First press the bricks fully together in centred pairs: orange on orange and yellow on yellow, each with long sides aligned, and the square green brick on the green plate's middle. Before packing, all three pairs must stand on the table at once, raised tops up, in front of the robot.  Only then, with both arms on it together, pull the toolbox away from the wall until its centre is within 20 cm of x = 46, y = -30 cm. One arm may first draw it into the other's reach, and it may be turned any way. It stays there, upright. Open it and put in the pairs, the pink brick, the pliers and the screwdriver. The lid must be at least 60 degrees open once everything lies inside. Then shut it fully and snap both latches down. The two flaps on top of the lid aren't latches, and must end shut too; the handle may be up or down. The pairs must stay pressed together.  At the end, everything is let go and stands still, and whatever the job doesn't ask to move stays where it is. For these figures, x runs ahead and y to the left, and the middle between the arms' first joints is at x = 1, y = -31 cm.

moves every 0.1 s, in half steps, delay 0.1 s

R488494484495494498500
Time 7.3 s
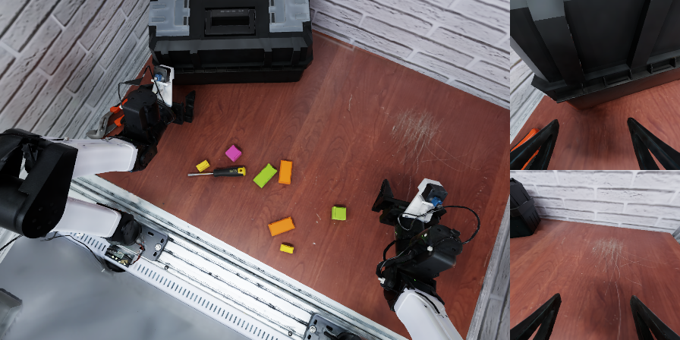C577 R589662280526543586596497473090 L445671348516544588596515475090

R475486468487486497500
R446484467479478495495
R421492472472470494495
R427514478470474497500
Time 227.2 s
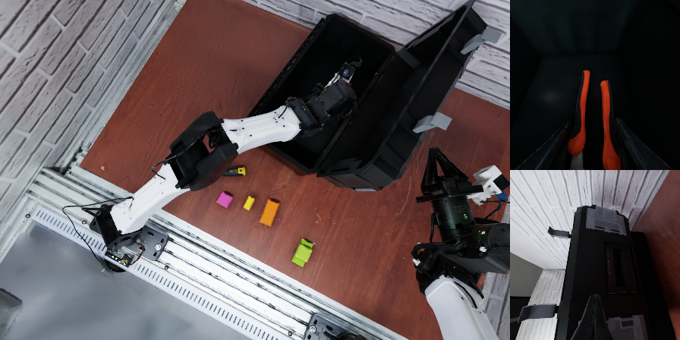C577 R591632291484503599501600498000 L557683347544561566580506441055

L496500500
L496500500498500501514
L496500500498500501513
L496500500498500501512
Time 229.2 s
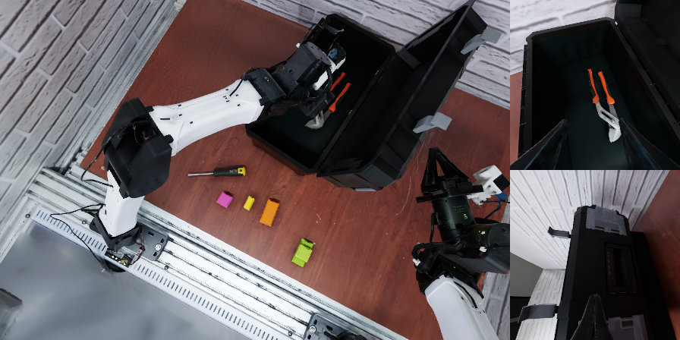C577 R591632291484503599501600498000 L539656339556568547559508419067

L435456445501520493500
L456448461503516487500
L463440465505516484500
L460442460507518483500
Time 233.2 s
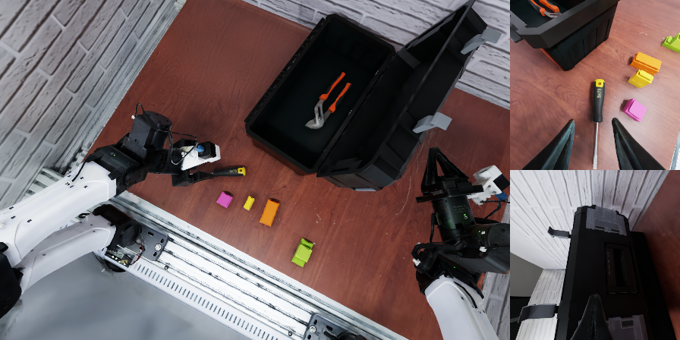C577 R591632291484503599501600498000 L472672292571570511510505401049

L508492489500506491500
L506492490500506491500
L505492493501504493500
L504492498
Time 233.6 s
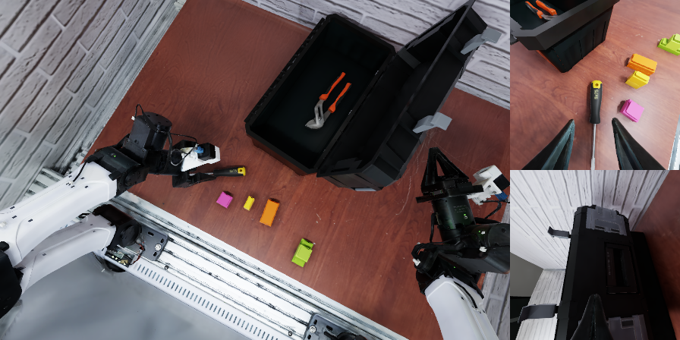C577 R591632291484503599501600498000 L472671291573567508508504400049

L502494499
hold
hold
hold
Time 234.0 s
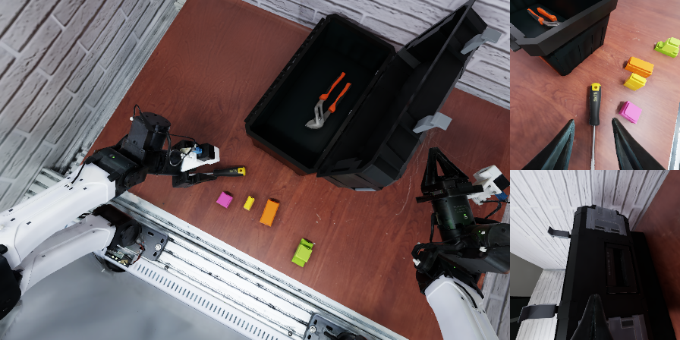C577 R591632291484503599501600498000 L473670291575566509507505400049

hold
L519524502499502503500
L538548504499506503500
L538550506
L536546509
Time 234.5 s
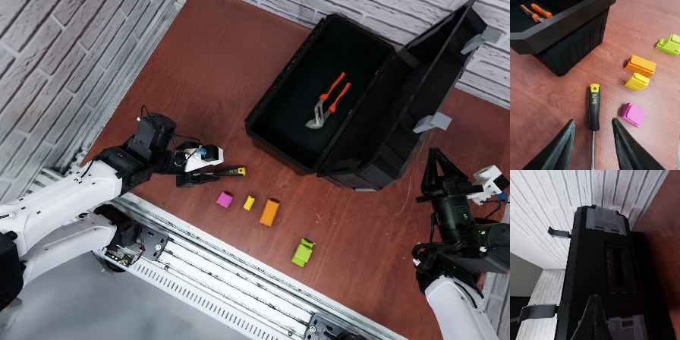C577 R591632291484503599501600498000 L476677290574568503503501400049

L537532520507498496500
L536536518507496496500
L532540515504496500500
L528532515506494499500
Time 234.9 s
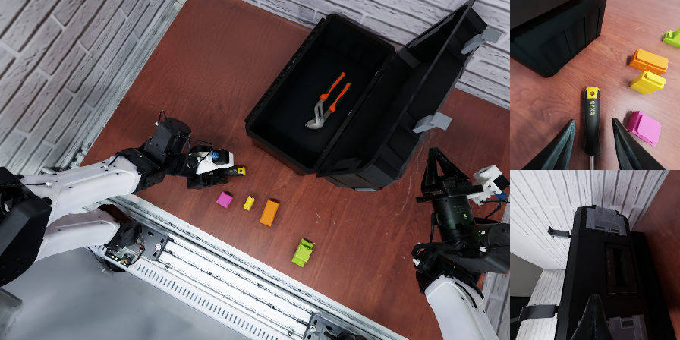C577 R591632291484503599501600498000 L480683290574567503502502400049

L526524516506494499500
L518514513506494499500
L511508513504494500500
L504506509501496502460
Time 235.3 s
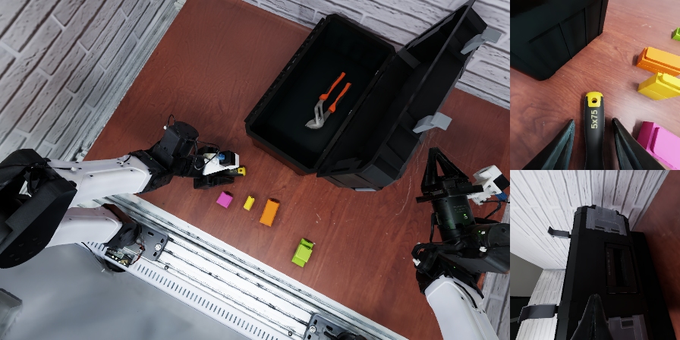C577 R591632291484503599501600498000 L483685292575566505503505400049

L502508504499496503460
L501510502500496504470
L501510502500496504476
L501510502500496504476
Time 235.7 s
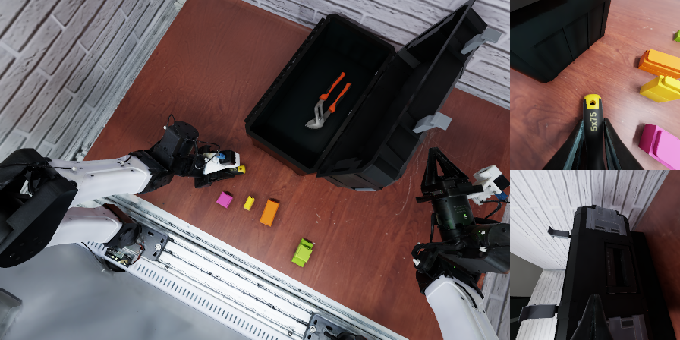C577 R591632291484503599501600498000 L483685292576565506504505400025

L498510501497498504476
L497494499
L496480497
L496456497
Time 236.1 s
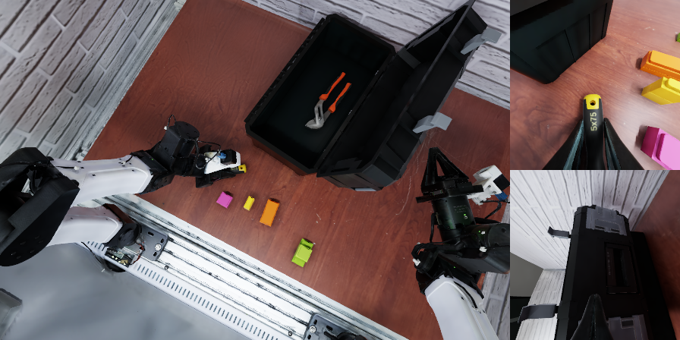C577 R591632291484503599501600498000 L483685292575566506504505400025

L497434499
L503428501
L500436500
L496466496496500504490
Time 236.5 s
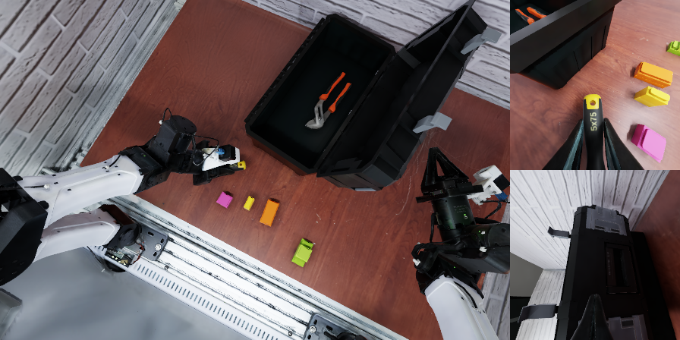C577 R591632291484503599501600498000 L484675293576565508505506400025

L495482494496500504490
L498488496
L502486499
L505482502
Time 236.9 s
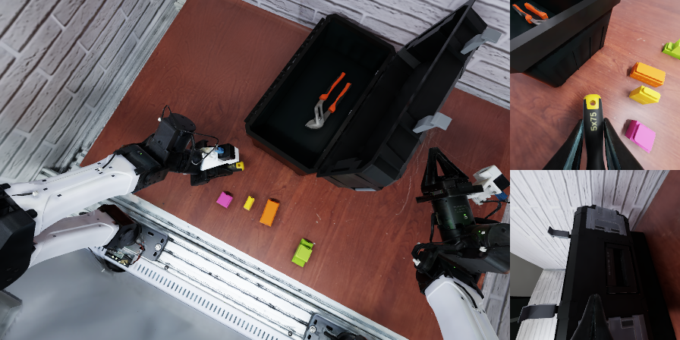C577 R591632291484503599501600498000 L482675292573568506505503400025

L506480504
L506480504
L504486504
L503494501
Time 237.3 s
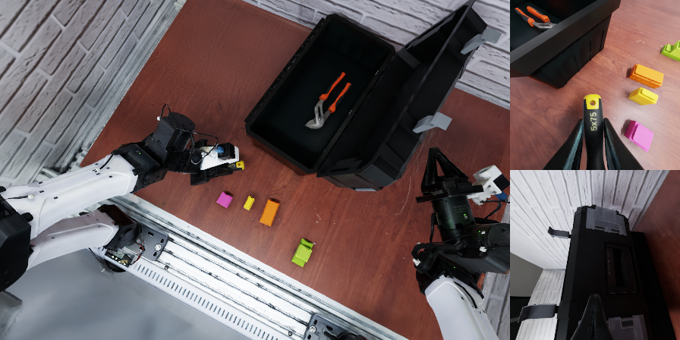C577 R591632291484503599501600498000 L483673292574567507505505400025

hold
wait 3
L505472502498492501490
L510444502499484503490
L531404509501472502490
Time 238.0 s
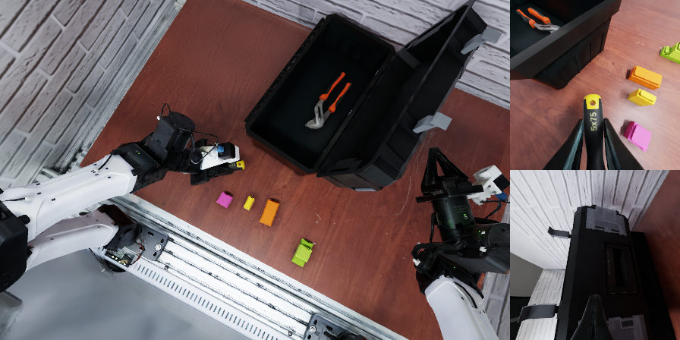C577 R591632291484503599501600498000 L484670292574567508506504400025

L546386515499460503490
L564400531496450504490
L572420547492444506490
L569460562493444508490
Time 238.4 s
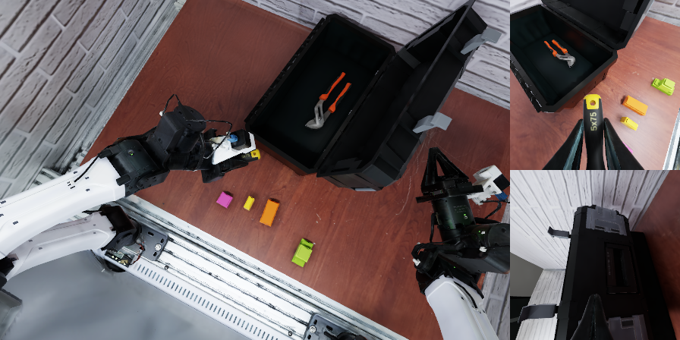C577 R591632291484503599501600498000 L497648293575564520520507402025

L561490570493446508490
L553504572496450506490
L536506558500462504490
L541500560503466501490
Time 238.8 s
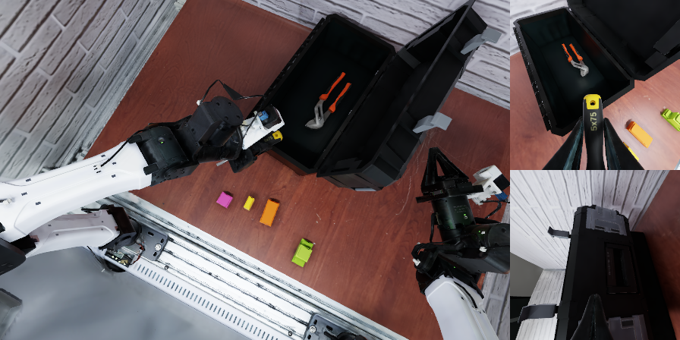C577 R591632291484503599501600498000 L507647302567567532540504408025

L551498566504468498490
L566500574504466498490
L551502562504472498490
L549502563505474497490
